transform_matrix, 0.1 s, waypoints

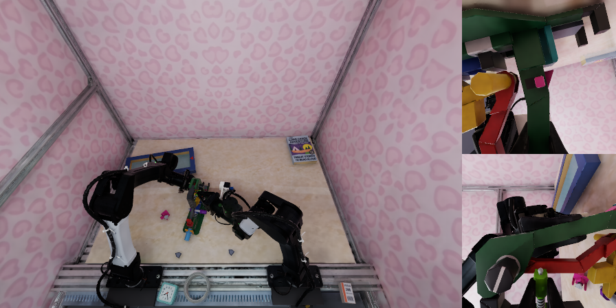R 289 67 128, 58 81 -5, -3 -5 -100, 12. L 350 77 95, -9 -90 -42, 95 -20 23, 17. Camera -114 -80 884, 64 1 -77, 0 -100 -2
right matrix: 0.811 -0.030 0.585 0.289 -0.586 -0.045 0.809 0.067 0.002 -0.999 -0.054 0.128; gripper: 0.012
left matrix: 0.290 0.953 -0.089 0.350 0.382 -0.201 -0.902 0.077 -0.877 0.228 -0.422 0.095; gripper: 0.017

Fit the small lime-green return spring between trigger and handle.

right matrix: 0.817 -0.024 0.576 0.286 -0.577 -0.040 0.816 0.069 0.003 -0.999 -0.046 0.128; gripper: 0.000
left matrix: 0.290 0.953 -0.089 0.350 0.381 -0.201 -0.902 0.076 -0.878 0.228 -0.421 0.094; gripper: 0.000
